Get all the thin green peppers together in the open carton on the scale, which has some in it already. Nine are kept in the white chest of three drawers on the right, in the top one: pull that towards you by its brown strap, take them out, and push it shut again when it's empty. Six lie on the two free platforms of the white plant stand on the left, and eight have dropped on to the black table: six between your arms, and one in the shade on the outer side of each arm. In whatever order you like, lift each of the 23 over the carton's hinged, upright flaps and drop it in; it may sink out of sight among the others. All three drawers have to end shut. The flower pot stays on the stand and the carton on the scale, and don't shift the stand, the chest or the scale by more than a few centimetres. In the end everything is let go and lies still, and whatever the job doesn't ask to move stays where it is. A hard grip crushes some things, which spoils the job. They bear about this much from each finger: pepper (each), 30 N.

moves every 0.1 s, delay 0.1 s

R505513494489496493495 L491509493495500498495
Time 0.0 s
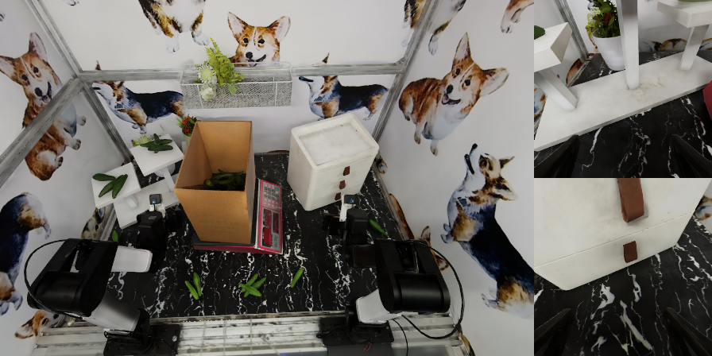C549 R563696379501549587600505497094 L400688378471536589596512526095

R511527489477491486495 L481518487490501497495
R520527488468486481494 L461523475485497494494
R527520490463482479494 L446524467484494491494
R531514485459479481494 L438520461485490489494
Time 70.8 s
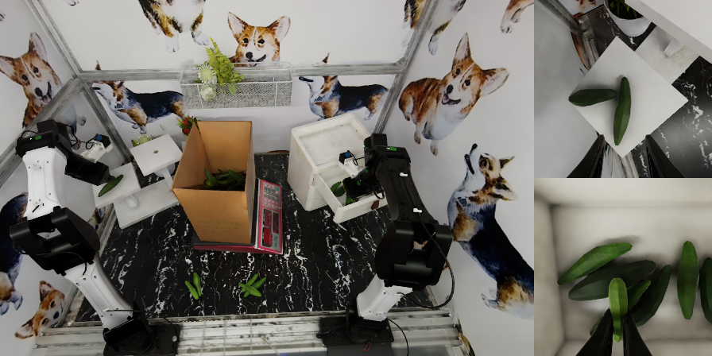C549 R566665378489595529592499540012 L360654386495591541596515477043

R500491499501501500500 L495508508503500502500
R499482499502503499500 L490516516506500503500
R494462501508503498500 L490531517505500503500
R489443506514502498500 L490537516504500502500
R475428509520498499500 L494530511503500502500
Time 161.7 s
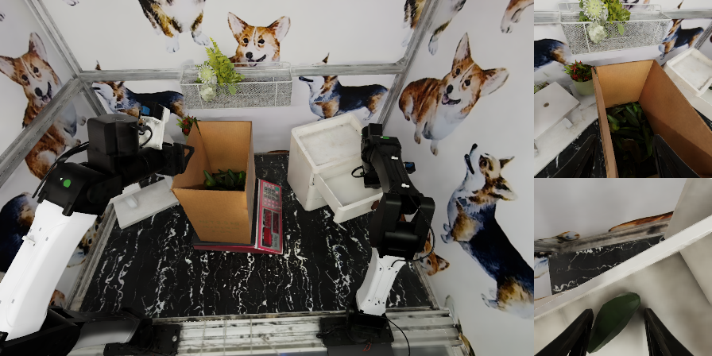C549 R592668397542587526494531405054 L436601366523544587597492479060

R489506500501499501495 L427500480506484506500
R489506499500499501494 L439502483505485506500
R492506499500500502494 L448500485505486505500
R492506500500500502494 L463497488504490504500
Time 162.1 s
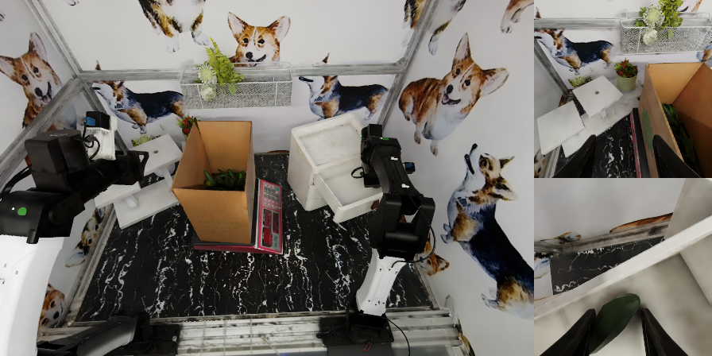C549 R592668397543586526495531405046 L412602360501541591600497500060

R492505500500500502494 L473498490503492502500
R492505499500500502494 L487498493502496501500
R492505499499500502494 L496499495
R492504498499499502494 L500498496
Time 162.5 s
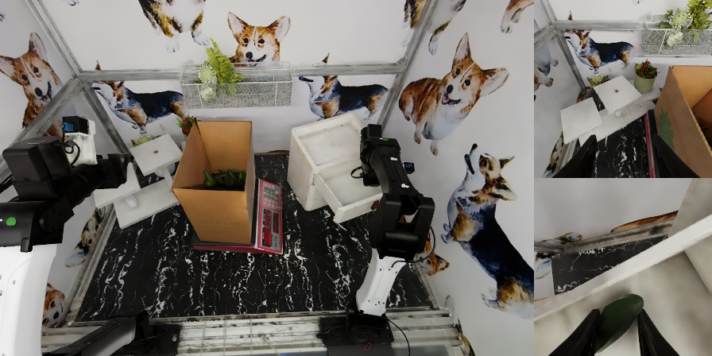C549 R592669397543586527494533406039 L405602358493540591600498508060

R493504498499499502494 L501498496
R494504498498499502494 L501498496
R494503497498499502494 L501498496
R495503497498498502494 L501498496
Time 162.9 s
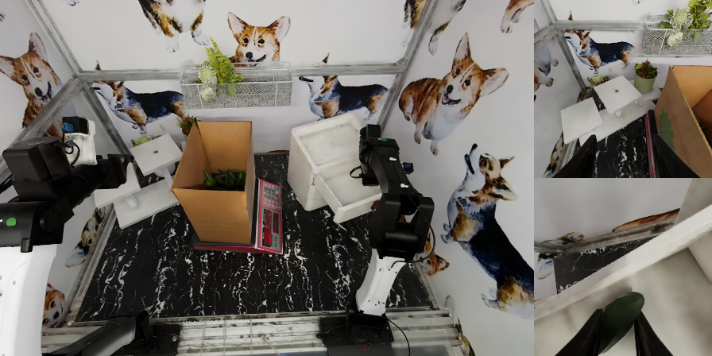C549 R591669398543586528493534406032 L404602358493540591600499508060

R496503496498498502494 L501498497
R496503496497499502494
R497503496497499501495
R497502496497499501495
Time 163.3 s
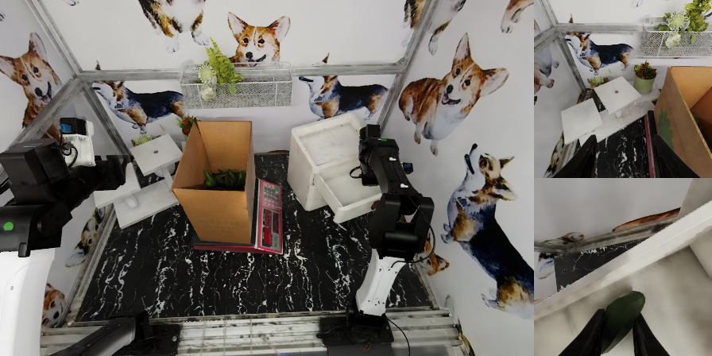C549 R591669398543586528493534406030 L405601357494539592600499507060

R497502496497499501507
R497502496
R497502496
R498502497
R499502498
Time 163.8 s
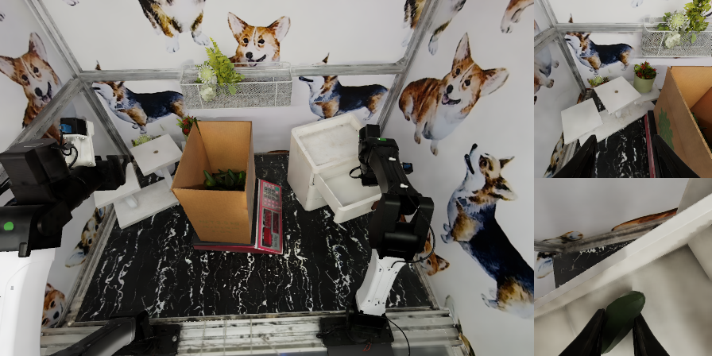C549 R591669397543586527493533406029 L405602357494539592600499507060

R499502498
R500502499
R501502500
R501502500
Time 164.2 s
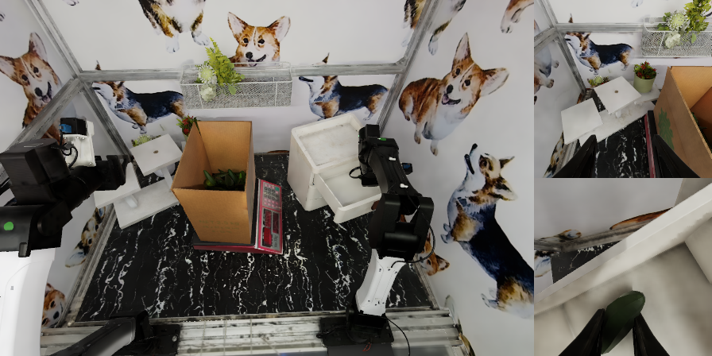C549 R590669397542587527494532406029 L405602357494539592600499507060

R501502500
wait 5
R498493494498497499500
R495485487495494499500
R486467480495486498500
R477449473495480497500
R464432473499472496500
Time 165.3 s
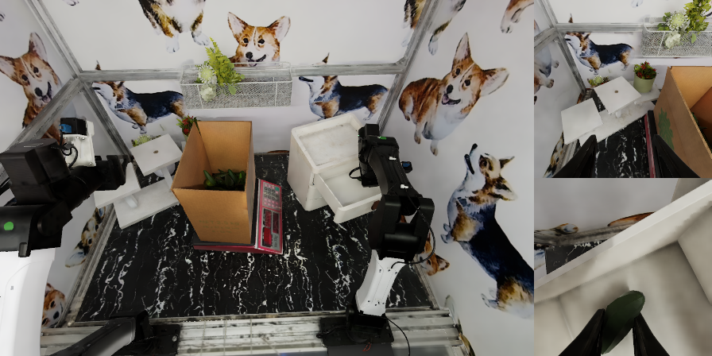C549 R585668390538590520505520402029 L405602357494539592600499507060

R461412485509467494500
R454401501522466495500
R449400509528466496500
R443408515531468498500
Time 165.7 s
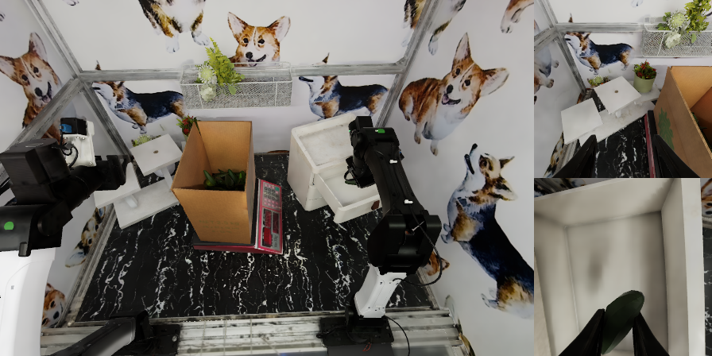C549 R571651383528591530536519409029 L405602357494539592600499507060

R439413519533469500500
R437415522535471502500
R435412522537472504500
R433406524540473506500
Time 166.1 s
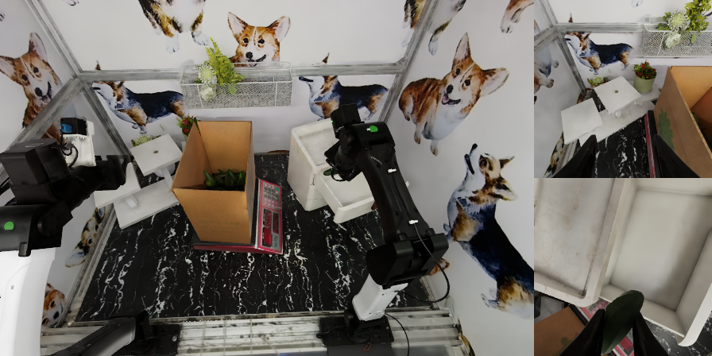C549 R549636382510586549566531431029 L405602357494539592600499507060

R431402523542473507500
R430401521543473508500
R430400520544473508500
R429401519545473507500
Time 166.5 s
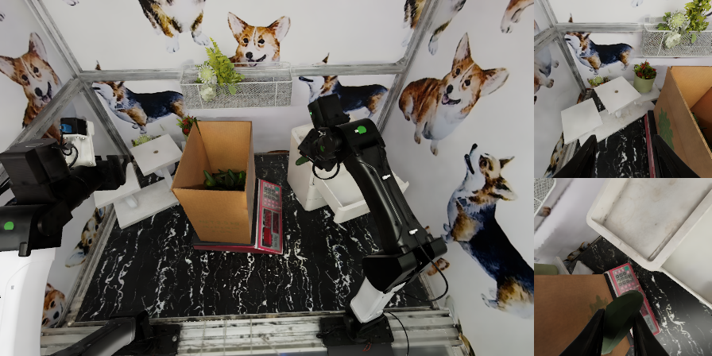C549 R525622383486575564582546465029 L405602357494539592600499507060

R427402519546473506500
R424410519547471500500
R423416518547470495500
R427428516548470487500
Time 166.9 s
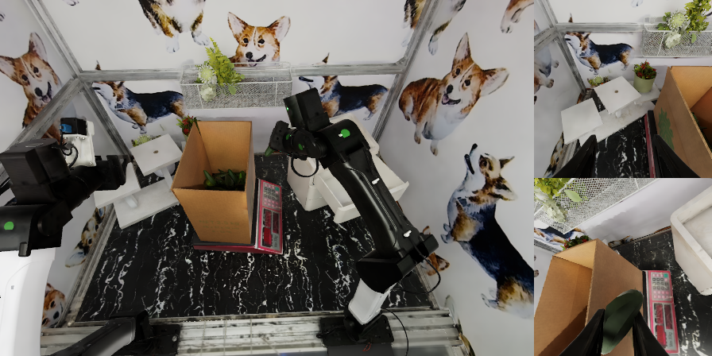C549 R500610382461559571588548509029 L405602357494539592600499507060

R432435514550471482500
R442446512549474479500
R449451513548477478500
R459453515544482483500
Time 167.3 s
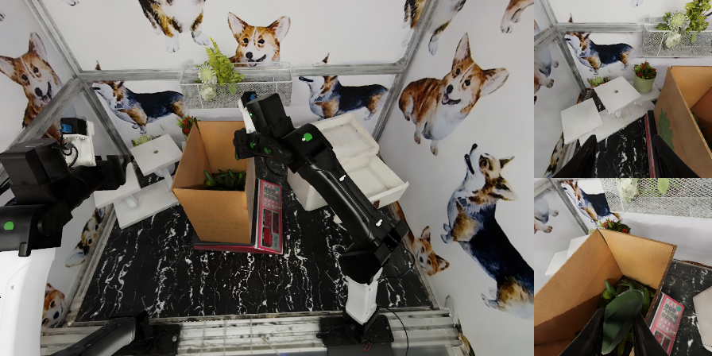C549 R476610381446552567583517554029 L405602357494539592600499507060

R466453516540486488500
R475453515533492497500
R481451515527497503500
R491446515522501509500
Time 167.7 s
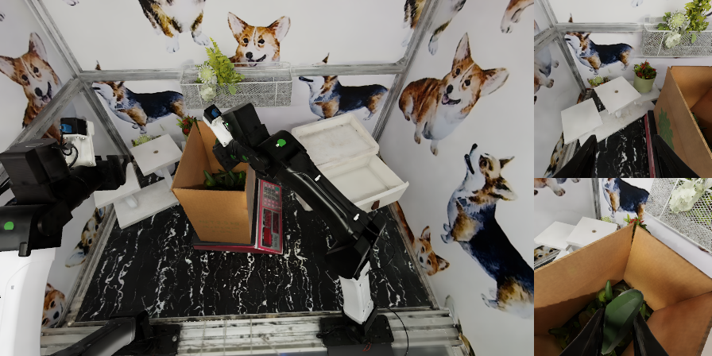C549 R464615381442552563567486573029 L405602357494539592600499507060

R497443516519504513500
R502442516518506515500
R503441515517506516500
R503441515517506516500
